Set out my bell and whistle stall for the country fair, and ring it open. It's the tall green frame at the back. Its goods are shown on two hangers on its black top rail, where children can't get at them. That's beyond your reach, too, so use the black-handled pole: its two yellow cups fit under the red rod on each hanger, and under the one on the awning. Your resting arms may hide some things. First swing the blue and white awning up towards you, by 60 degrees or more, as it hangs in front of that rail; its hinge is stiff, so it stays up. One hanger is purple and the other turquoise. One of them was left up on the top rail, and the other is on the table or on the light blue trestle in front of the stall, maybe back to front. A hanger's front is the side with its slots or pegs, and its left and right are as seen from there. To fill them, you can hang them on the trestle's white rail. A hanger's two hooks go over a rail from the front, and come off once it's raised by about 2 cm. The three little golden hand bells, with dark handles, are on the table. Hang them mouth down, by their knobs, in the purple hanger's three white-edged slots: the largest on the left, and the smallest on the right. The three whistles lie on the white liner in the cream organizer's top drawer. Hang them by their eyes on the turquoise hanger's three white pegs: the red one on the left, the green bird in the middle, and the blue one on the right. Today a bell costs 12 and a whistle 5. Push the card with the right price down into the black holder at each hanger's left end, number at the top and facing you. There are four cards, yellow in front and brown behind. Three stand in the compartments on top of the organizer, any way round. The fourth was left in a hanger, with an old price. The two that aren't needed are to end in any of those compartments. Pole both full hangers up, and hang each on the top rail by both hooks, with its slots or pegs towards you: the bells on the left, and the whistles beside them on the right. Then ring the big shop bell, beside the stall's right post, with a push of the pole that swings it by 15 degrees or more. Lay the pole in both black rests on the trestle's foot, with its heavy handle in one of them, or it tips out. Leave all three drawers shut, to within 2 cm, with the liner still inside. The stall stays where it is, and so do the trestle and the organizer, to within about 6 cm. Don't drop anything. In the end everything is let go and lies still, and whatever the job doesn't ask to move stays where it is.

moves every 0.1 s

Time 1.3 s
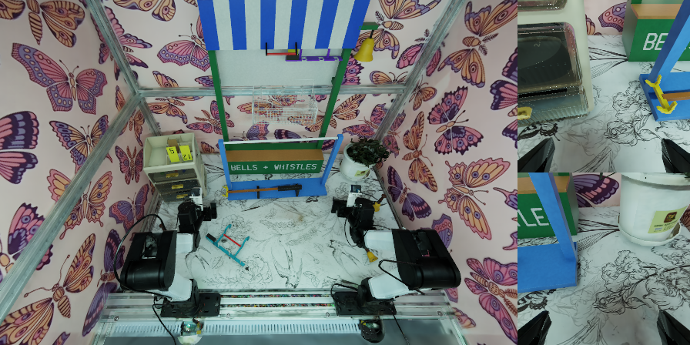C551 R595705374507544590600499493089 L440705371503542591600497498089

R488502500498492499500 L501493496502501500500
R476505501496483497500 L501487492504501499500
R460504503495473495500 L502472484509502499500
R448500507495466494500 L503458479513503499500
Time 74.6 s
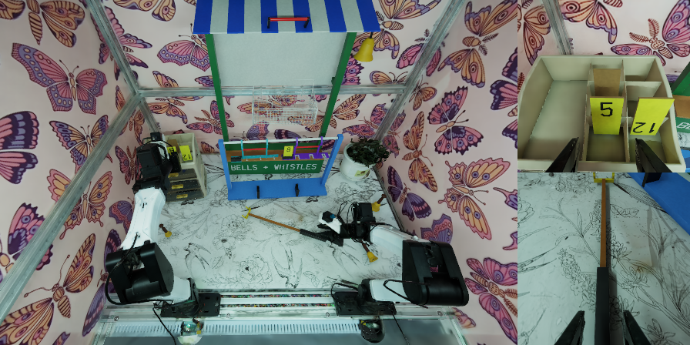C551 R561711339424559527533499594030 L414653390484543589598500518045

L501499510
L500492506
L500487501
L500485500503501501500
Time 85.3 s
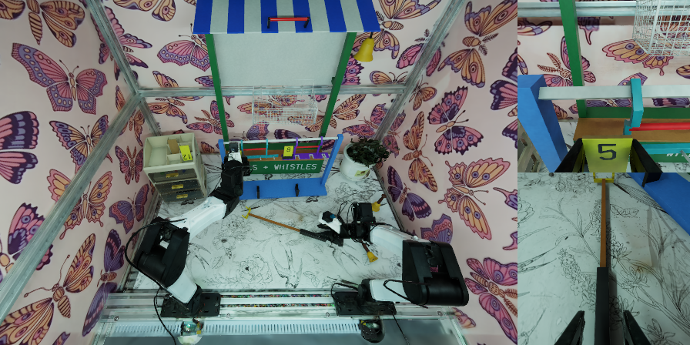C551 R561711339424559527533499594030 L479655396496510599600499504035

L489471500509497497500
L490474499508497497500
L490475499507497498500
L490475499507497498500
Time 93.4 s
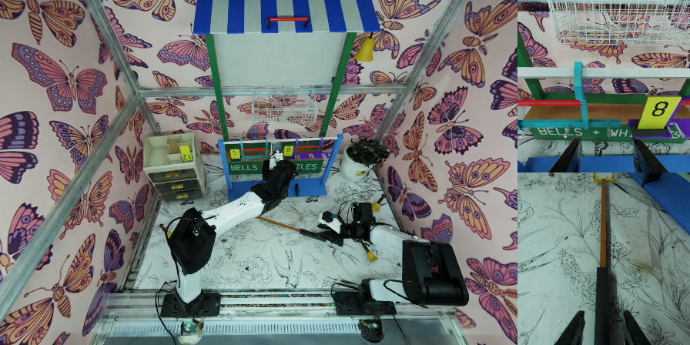C551 R561711339424559527533499594030 L516654390497520598600497504041

L549507496493496504500
L534508499495497504500
L524508503496497503500
L507511508497496503500
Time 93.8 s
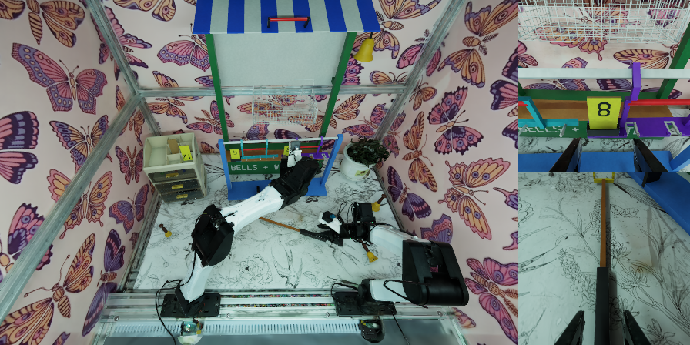C551 R561711339424559527533499594030 L532654392498524597600496503041

L497511513498495503500
L494510509499496503500
L494508504499497503500
L494504502500497503500
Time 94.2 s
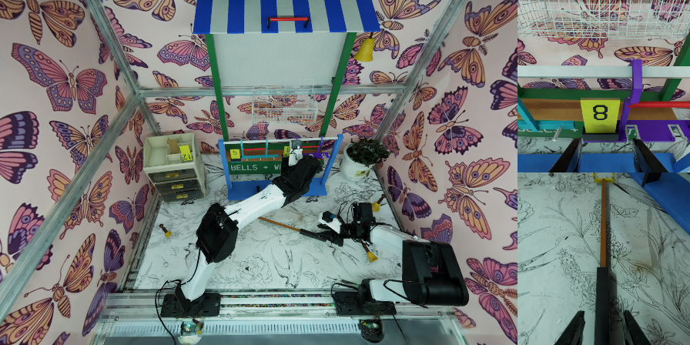C551 R561711339424559527533499594030 L533656394496525597600497505041

L497503500500498503500
L497503499500498502500
L497503499500498502500
L497503499500498502500
L497503499
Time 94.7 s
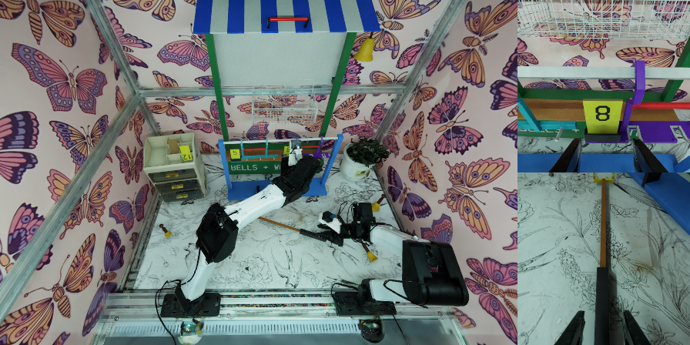C551 R561711339424559527533499594030 L532656394495525597600498506041

L499503499
L500504499
L500504499
L501504500
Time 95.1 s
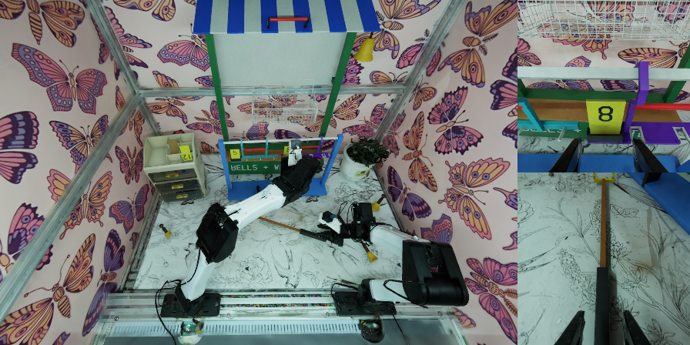C551 R561711339424559527533499594030 L532656394494525597600498507041

L500504500
L500504500
L500503500
L501502499
hold
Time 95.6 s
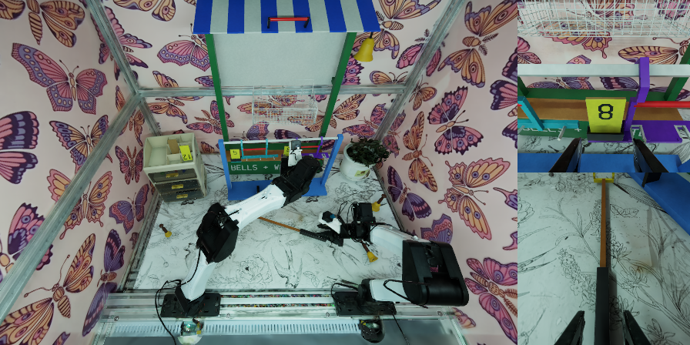C551 R561711339424559527533499594030 L531657394493525597600499507041

hold
L500502506
L500503511499501500500
L501503515
L500499517
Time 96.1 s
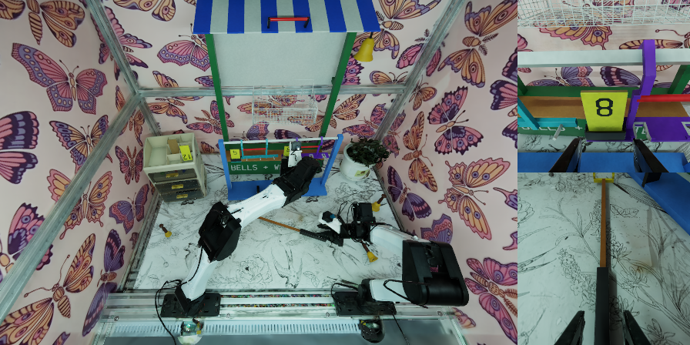C551 R561711339424559527533499594030 L532660395493527596600501507041

L500492515
L501489511502502497500
L502489510502502497500
L502490510502502497500
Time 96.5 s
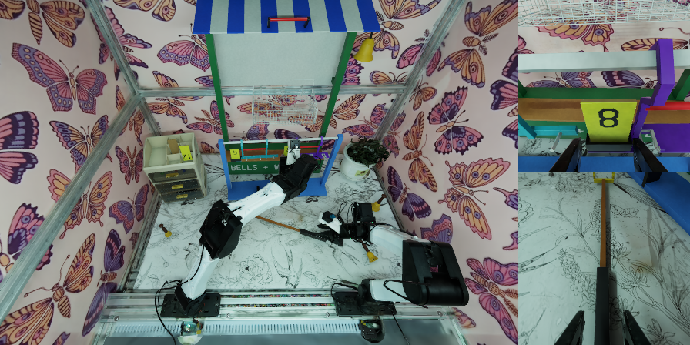C551 R561711339424559527533499594030 L531662399492527596600502507041

L502490512502501497500
L502489511502501497500
L502487508503501496500
L502488505502501497500
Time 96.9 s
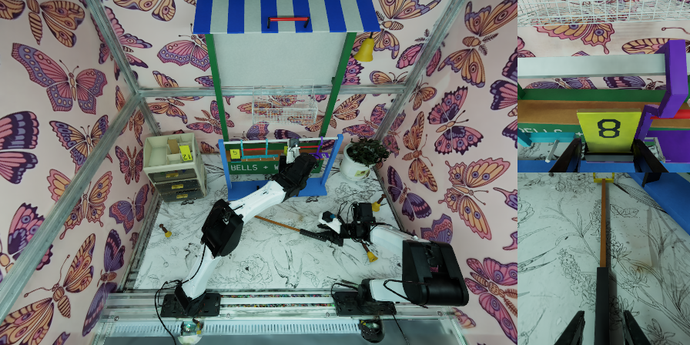C551 R561711339424559527533499594030 L530662401492527596600503508041

L503488503502502497495
L503488503502502496495
L502488503502501496493
L502488503502501496495
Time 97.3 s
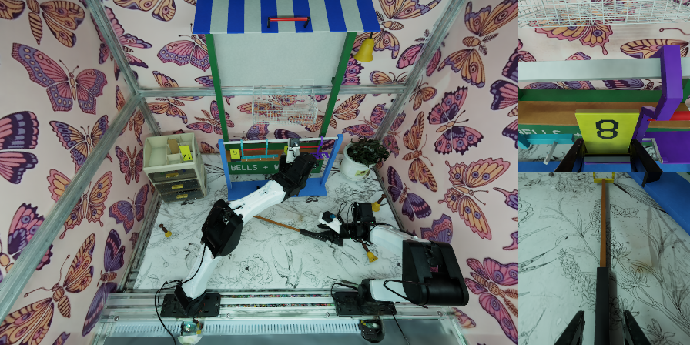C551 R561711339424559527533499594030 L531661402493527596600502507035

L501490503502500497500
L500495502
hold
hold
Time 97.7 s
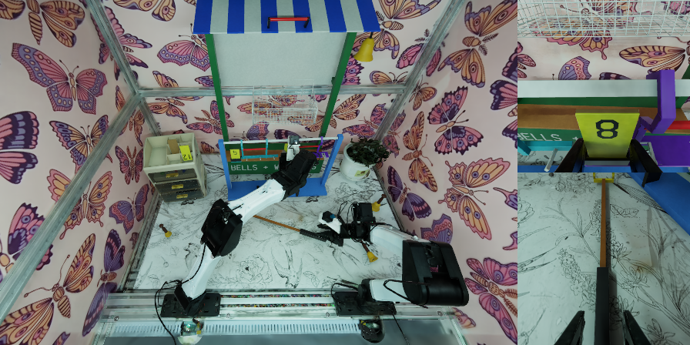C551 R561711339424559527533499594030 L531659402494526596600500506035

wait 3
L502497499503501498500
L503495498505501497500
L502495497506501497500
L501497495505501498500
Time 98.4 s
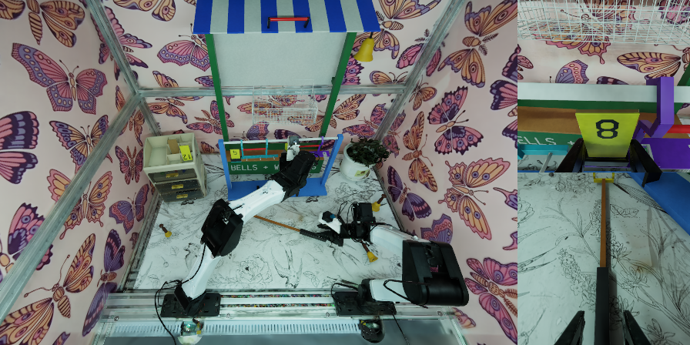C551 R561711339424559527533499594030 L532659403495522597600496506035

L499495493505501498500
L499491492506501498500
L497487491507501498500
L497482491507501497500
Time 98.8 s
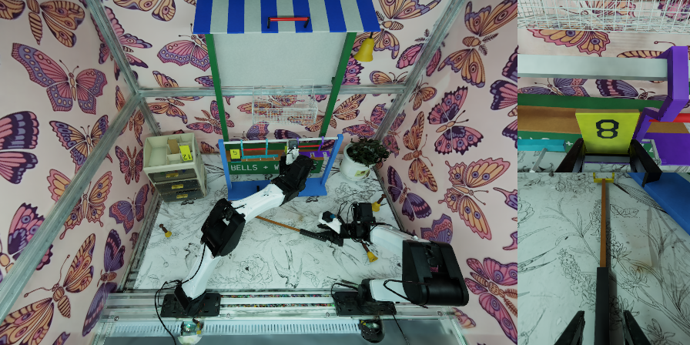C551 R561711339424559527533499594030 L532662403496519598600495505035

L495481490506501497500
L495482490505501498500
L495482490504501499500
L496483491503500499500
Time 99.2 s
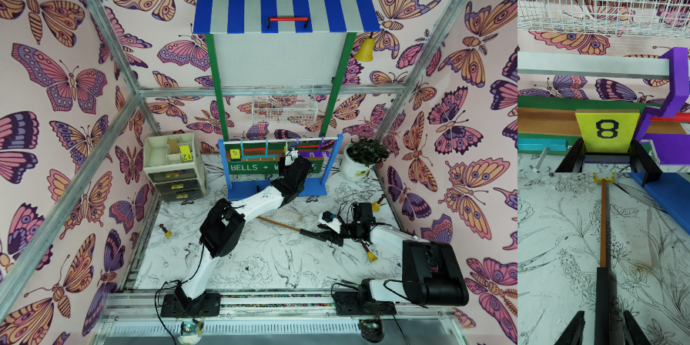C551 R561711339424559527533499594030 L531662402496516599600493505035

L496483492
L496483492
L496483492
L496483492
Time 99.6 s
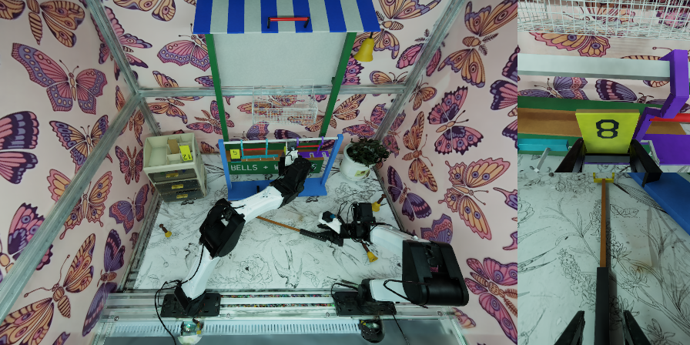C551 R561711339424559527533499594030 L531661402496515599600493505035

L497485492
L498489494
L500496496
L500503499
